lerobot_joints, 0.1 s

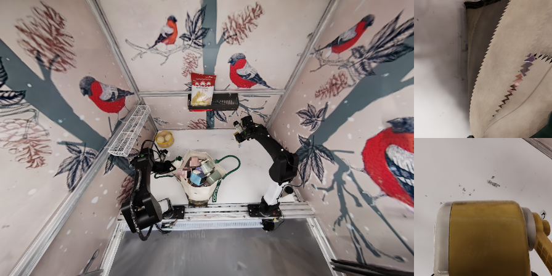R joints 14 106 100 -52 4 -19, 459 -203 206, 51 6 -86, 47 -86 22, 61. L joints 20 70 58 -74 38 18, 220 276 177, 25 -55 -79, -6 -83 56, 11. Camera -120 59 884, 65 -1 -76, -2 -100 0
{"right_j1.pos": 14.5, "right_j2.pos": 106.0, "right_j3.pos": 100.2, "right_j4.pos": -52.2, "right_j5.pos": 4.1, "right_j6.pos": -19.3, "right_grip.pos": 67, "left_j1.pos": 20.3, "left_j2.pos": 70.2, "left_j3.pos": 57.9, "left_j4.pos": -73.6, "left_j5.pos": 38.2, "left_j6.pos": 18.1, "left_grip.pos": 12}

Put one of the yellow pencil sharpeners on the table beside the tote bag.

{"right_j1.pos": 9.8, "right_j2.pos": 108.1, "right_j3.pos": 99.9, "right_j4.pos": -46.4, "right_j5.pos": 1.9, "right_j6.pos": -17.5, "right_grip.pos": 23, "left_j1.pos": 20.2, "left_j2.pos": 70.2, "left_j3.pos": 57.9, "left_j4.pos": -73.0, "left_j5.pos": 37.0, "left_j6.pos": 17.9, "left_grip.pos": 5}
